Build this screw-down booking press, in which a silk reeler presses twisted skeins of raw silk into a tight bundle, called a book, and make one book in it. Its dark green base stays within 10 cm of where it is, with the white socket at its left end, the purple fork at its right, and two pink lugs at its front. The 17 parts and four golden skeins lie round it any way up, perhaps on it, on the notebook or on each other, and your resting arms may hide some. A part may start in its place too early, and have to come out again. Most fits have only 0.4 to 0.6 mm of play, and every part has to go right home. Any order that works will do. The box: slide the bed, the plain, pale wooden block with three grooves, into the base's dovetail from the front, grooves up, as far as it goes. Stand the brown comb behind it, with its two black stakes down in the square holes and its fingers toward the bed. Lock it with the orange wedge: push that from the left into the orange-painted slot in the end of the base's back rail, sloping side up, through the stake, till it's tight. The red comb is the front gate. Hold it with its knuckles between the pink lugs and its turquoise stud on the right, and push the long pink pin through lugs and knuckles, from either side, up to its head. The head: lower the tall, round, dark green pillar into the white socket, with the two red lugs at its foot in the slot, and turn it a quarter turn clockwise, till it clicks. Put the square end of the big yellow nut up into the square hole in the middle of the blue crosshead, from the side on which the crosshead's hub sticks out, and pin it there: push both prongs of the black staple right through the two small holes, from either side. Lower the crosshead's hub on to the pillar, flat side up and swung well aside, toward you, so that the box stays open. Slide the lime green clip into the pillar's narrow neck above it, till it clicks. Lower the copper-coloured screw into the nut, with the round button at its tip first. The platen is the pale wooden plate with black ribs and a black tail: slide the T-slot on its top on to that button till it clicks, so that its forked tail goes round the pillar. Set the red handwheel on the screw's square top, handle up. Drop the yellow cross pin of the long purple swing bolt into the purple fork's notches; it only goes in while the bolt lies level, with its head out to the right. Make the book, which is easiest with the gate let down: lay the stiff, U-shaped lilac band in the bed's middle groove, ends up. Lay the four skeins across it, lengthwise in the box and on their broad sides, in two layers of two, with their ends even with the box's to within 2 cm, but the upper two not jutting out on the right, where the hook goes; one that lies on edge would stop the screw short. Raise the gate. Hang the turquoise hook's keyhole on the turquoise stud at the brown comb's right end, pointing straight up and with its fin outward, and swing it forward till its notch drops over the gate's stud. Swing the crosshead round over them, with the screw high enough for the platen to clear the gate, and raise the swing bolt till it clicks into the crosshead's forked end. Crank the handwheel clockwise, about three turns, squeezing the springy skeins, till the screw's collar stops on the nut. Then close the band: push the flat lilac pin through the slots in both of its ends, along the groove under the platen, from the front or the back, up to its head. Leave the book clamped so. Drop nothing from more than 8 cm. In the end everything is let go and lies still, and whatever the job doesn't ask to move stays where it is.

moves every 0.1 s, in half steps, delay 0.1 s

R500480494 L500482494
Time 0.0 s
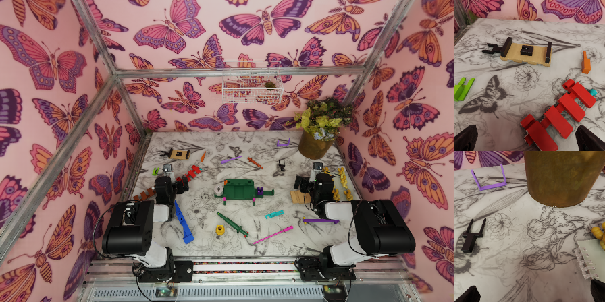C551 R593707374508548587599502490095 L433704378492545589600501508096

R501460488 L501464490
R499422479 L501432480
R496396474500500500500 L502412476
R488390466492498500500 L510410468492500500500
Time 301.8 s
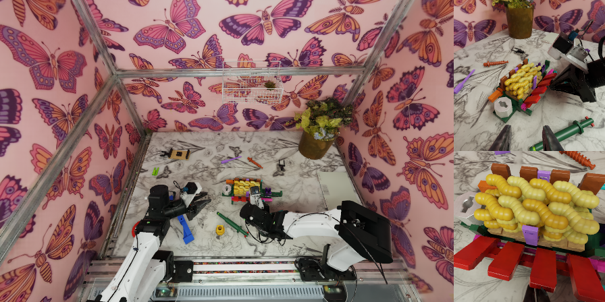C551 R523708340480563575597505522000 L480678338583530547550499413032

R508484533503498495500
R506488526503498495500
R505492522503498495500
R500490523505498497500
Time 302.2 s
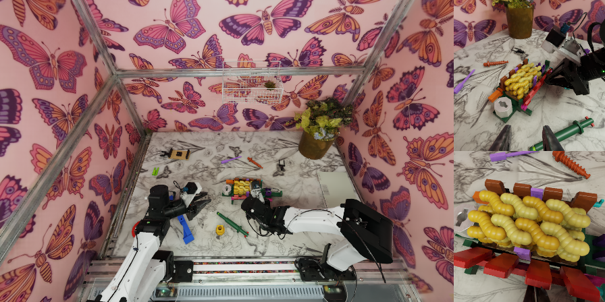C551 R524706344481564574598504522000 L480678338583530547550499413032

R502490525
R502492523
R501494519
R498494514
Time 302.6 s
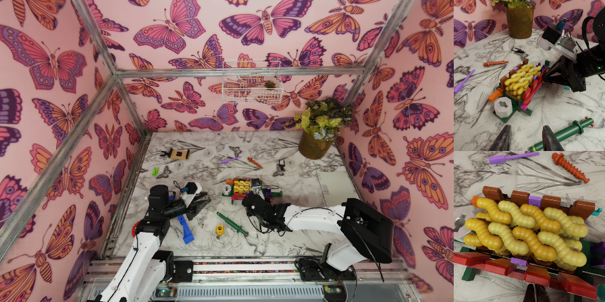C551 R524705346481564574597503522000 L480678338583530547550499413032

R499496512
R499496512
R499496512506502500500
R499496510
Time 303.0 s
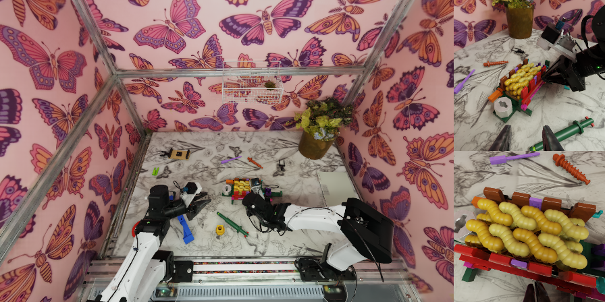C551 R524705347481564574597503523000 L480678338583530547550499413032

R500498508
R502500507
R503502505
R503502503
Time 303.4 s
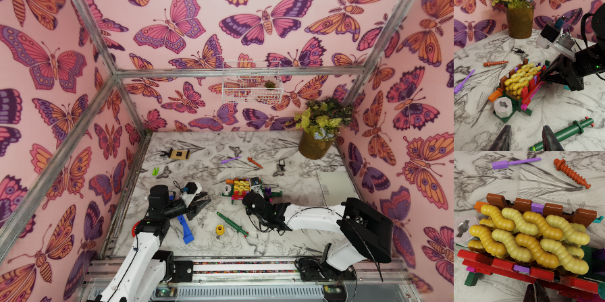C551 R524704348480563575597503523000 L480678338583530547550499413032

hold
hold
hold
hold
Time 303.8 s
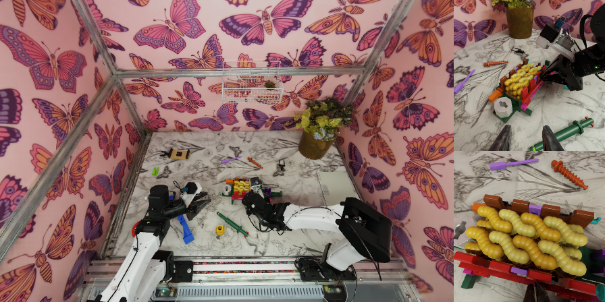C551 R524704348481562576598502522000 L480678338583530547550499413032

hold
R499492481498500500530
R499480465498498500530
R506474452494490490520
R509466442489480485500
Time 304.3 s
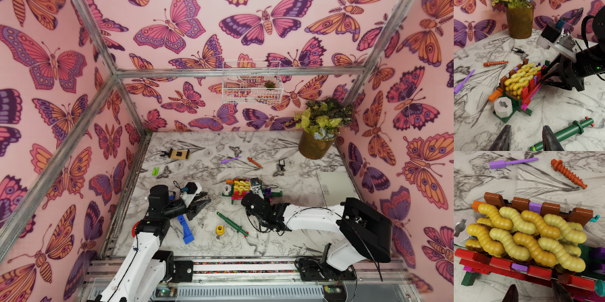C551 R524704346482563575597501523029 L480678338583530547550499413032

R517472457487472478500
R521488466482466473500
R524504471478458465500
R523510473474454464500
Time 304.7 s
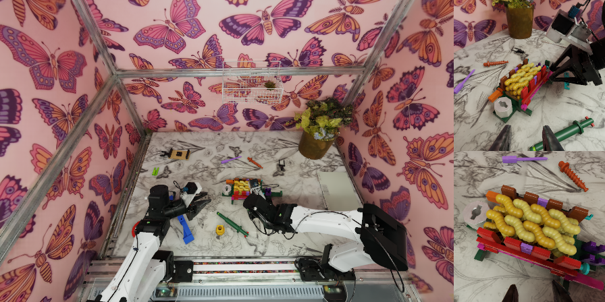C551 R526699341479569570593492536029 L480678338583530547550499413032

R522508472474452464500
R516504469474450466500
R517504467474448466500
R519504466474448466500
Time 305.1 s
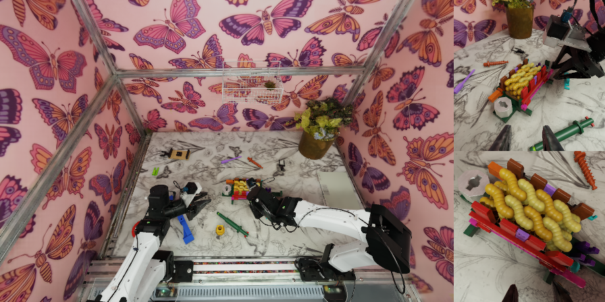C551 R529699341479578560584483551029 L480678338583530547550499413032

R521504466474448466500
R520506464474448466500
R520506464474448466500
R522512462472448466500
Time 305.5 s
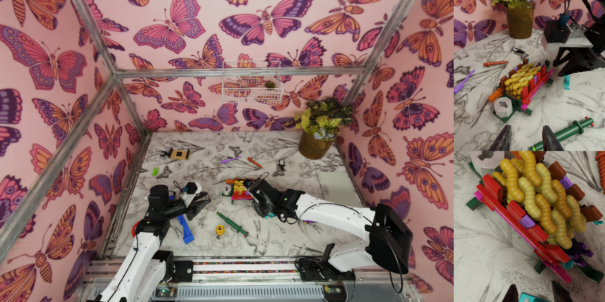C551 R532698340481585548568476569029 L480678338583530547550499413032

R526516463470450463500
R526518461468450463500
R526516461468450463500
R529514460468450463500
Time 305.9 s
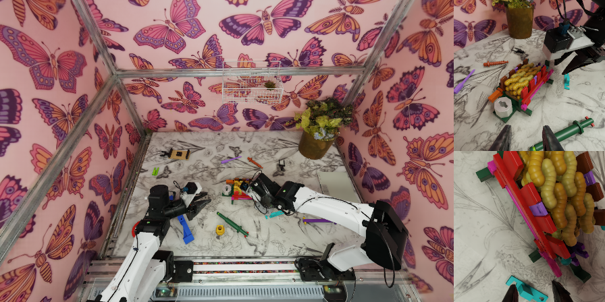C551 R534697339486592537548474584029 L480678338583530547550499413032

R531514458468450463500
R533512459468452463500
R533512459468452465500
R533510459468452465500
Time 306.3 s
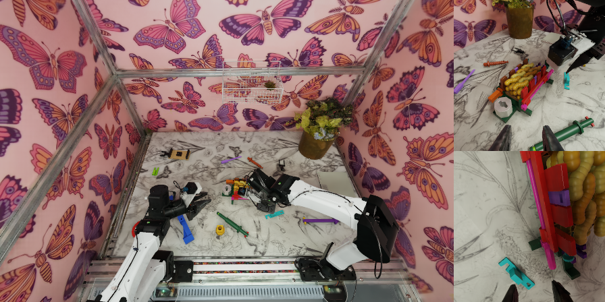C551 R537697338496596526524475594029 L480678338583530547550499413032

R536510458468452465500
R536508458466454462500
R538508458466454462500
R537506460466454462500
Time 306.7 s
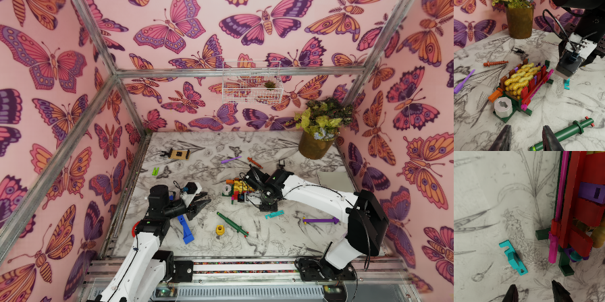C551 R540697337507598517500483598029 L480678338583530547550499413032

R543518460468456463500
R545526462470460463500
R542526465474468471500
R537526468479478478500
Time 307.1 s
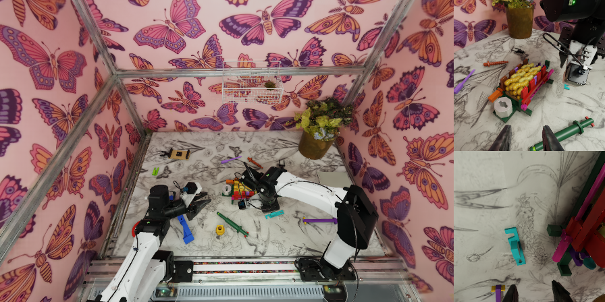C551 R542699336518598511480493598029 L480678338583530547550499413032

R532524471483488485500
R530526471485492488500
R528530470484496490500
R526532472486496490500
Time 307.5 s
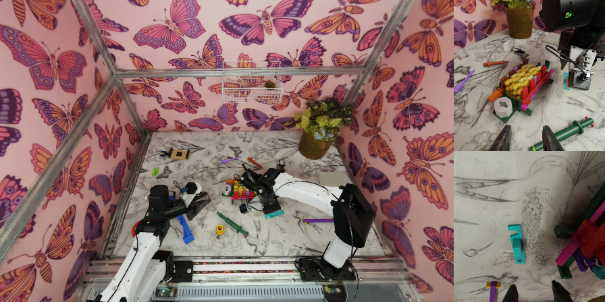C551 R544701336521597510473496596029 L480678338583530547550499413032

R525532473486498490500
R525530473485498492500
R523524473485500492500
R523518473485500492500
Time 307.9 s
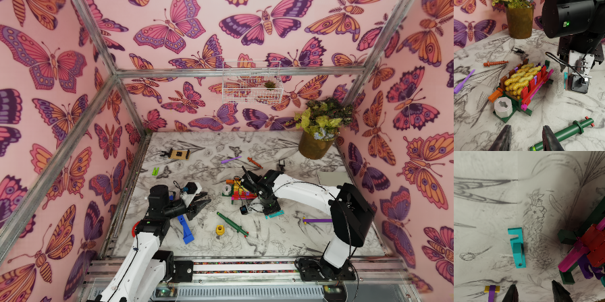C551 R544703336522597510472496596029 L480678338583530547550499413032

R522514471485498492500
R523514469485498492500
R523514469485500492500
R524514469485500492500
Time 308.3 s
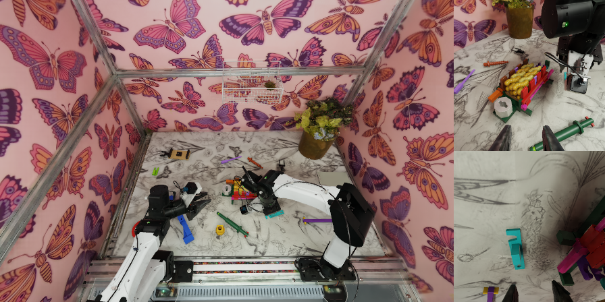C551 R545704336522597510472496596029 L480678338583530547550499413032

R520510472487500493500
R516506479489500495500
R508502485493500496500
R504502491
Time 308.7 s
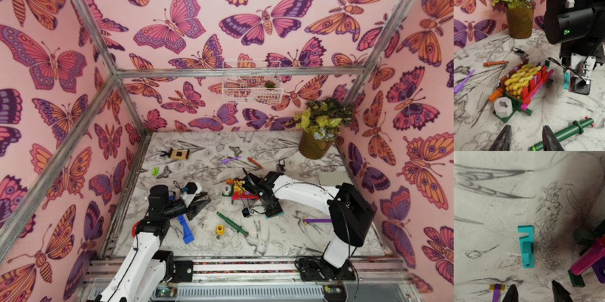C551 R547705334525597507472501596029 L480678338583530547550499413032

R501500494
hold
hold
hold
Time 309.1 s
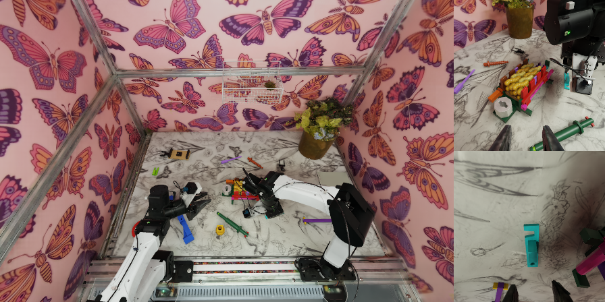C551 R548705333526596505472503596029 L480678338583530547550499413032

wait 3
R501512502
R503526503500500502500
R507538506
R506542510
R499528512503500505500
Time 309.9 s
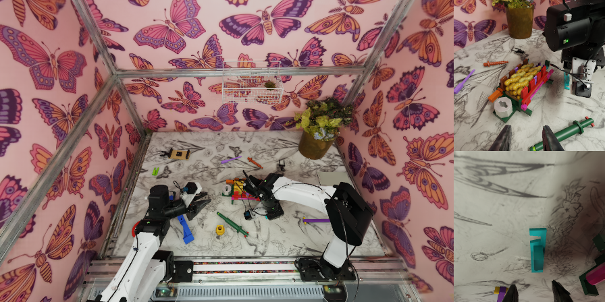C551 R549709332527596503472505596029 L480678338583530547550499413032

R495524513505498505500
R495520513505498505500
R498524510503498505500
R498518510
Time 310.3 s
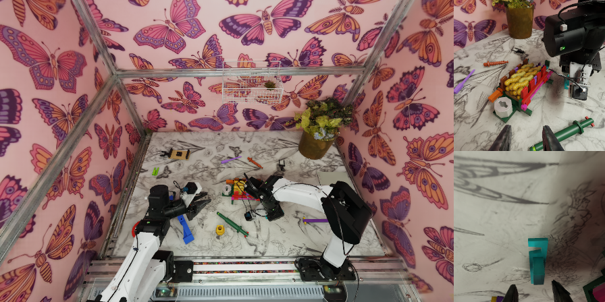C551 R550713333527596503472504596029 L480678338583530547550499413032

R498516510
R498516510
R500520508
R500522508
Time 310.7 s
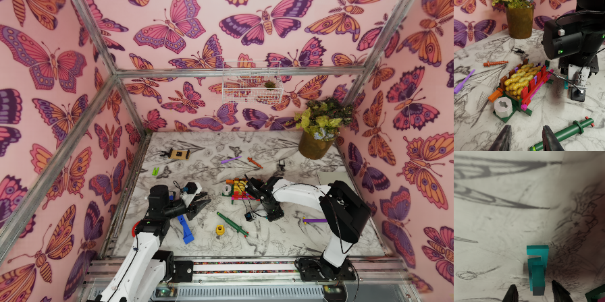C551 R550715333526596503472504596029 L480678338583530547550499413032

R498516508
R496510509
R496504507
R496502507
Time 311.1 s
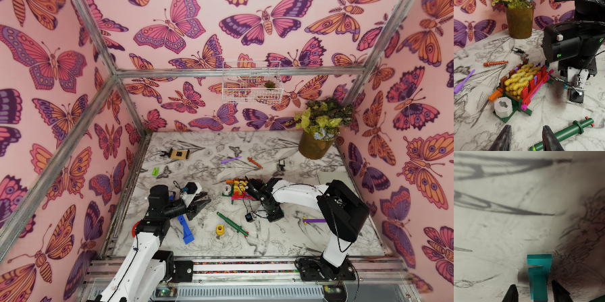C551 R551717333526596503472504596029 L480678338583530547550499413032

R497502505
R497502505
R497502503
hold
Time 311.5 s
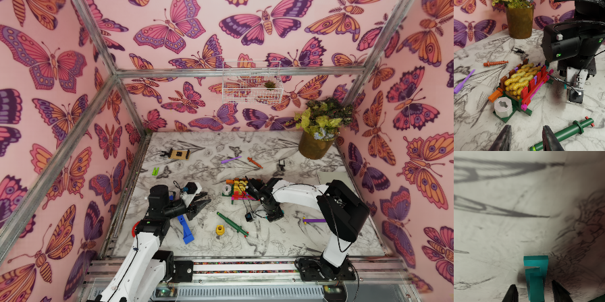C551 R550717334525597504472503596029 L480678338583530547550499413032

hold
hold
hold
R500500500500500500471
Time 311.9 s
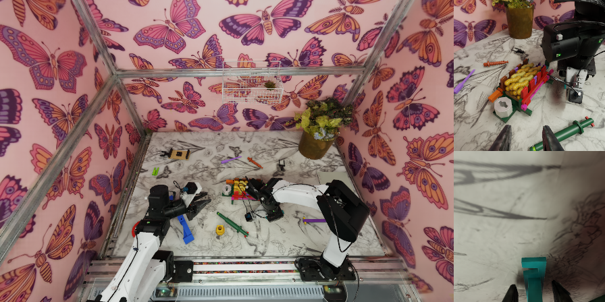C551 R550718334525597504472503596029 L480678338583530547550499413032

R502500500500500500471
R502500500500500500489
R500502498500500500491
R500502498500500500492
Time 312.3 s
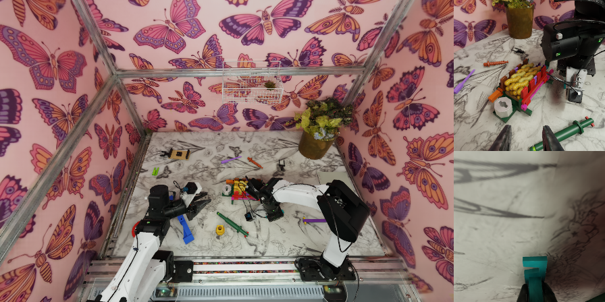C551 R550717334525597505472503596009 L480678338583530547550499413032

R500500498500500500492
R500480498 L518508503502494499500
R500460498 L536514505503490497500
R503432497500502502492 L560526507503484495500
R502402499500502506492 L566526517504474493500
R497406505504502509492 L543512525506472491500
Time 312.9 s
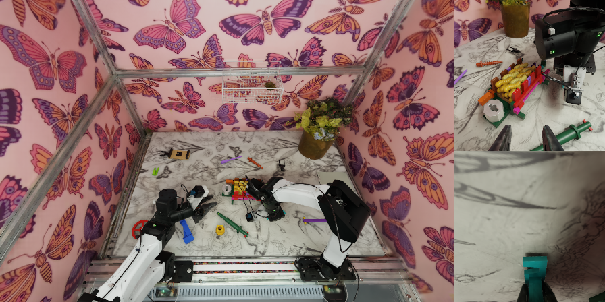C551 R551715333526596503472505596009 L487681335583530547549500413032

R508408502503504521492 L540508537509464490500
R520414495498504531492 L543506542511460488500
R520430493497504526492 L542500531513468489500
R519432488498502532492 L543496534514466485500
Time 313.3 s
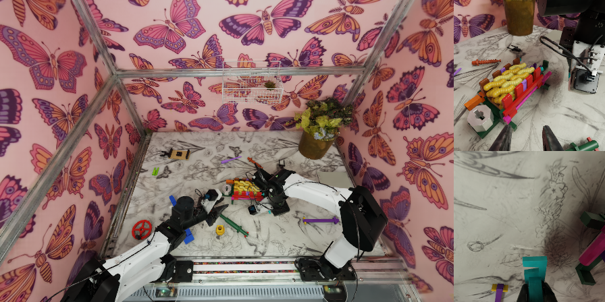C551 R553703335516599503476501597009 L498688336579531552555500417032

R519440484495500536491 L543494540515462483500
R514452485494500531492 L542486529515468481500
R516444487495500536492 L546486528515468481500
R512442485496498540492 L553472536521464476500
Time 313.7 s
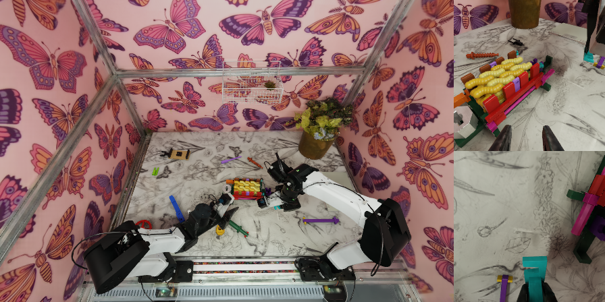C551 R558695334500600502480498598009 L506696337573532560563501423032

R506448485497498536492 L549472533518470478500
R510442486498500541492 L546470530516472477500
R508440485497498545492 L538466528517472475500
R508438492495500552492 L527470523511476480500
